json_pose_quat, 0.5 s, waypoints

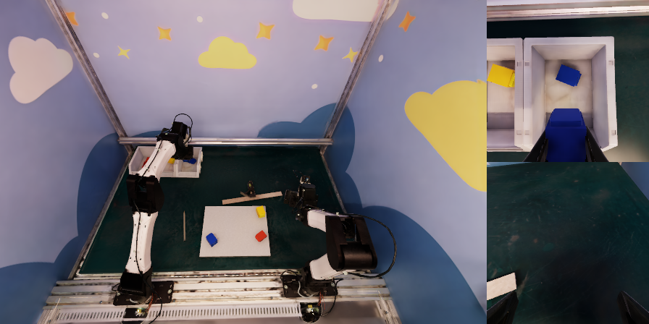R 368 -337 60, 77 -16 -62, -22 -97 -2, 97. L 578 218 121, 47 -1 -88, -4 -100 -2, 32. Camera -156 -26 891, 67 -5 -74, -4 -100 3
{"right": {"position": [0.368, -0.337, 0.060], "rotation": [0.038, 0.894, -0.105, 0.434], "gripper": 0.097}, "left": {"position": [0.578, 0.218, 0.121], "rotation": [0.003, -0.970, 0.022, -0.242], "gripper": 0.032}}

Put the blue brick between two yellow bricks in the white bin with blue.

{"left": {"position": [0.592, 0.216, 0.113], "rotation": [-0.001, -0.966, 0.021, -0.257], "gripper": 0.026}}
